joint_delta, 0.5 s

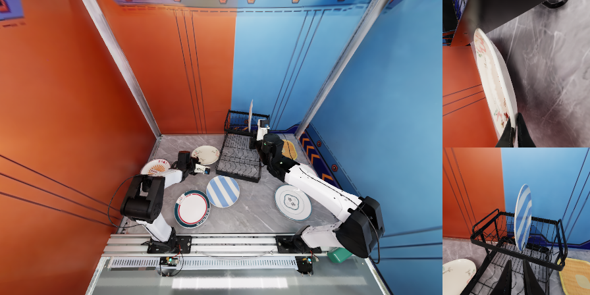R joints 33 86 68 9 27 3, 435 -115 333, 99 10 -13, 10 -99 1, 14. L joints -7 101 48 9 14 99, 430 206 62, 67 -33 -66, -62 24 -75, 6. Camera -56 58 795, 65 0 -76, 0 -100 0

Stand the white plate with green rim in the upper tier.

R511482477493509510499 L505450511585523491494
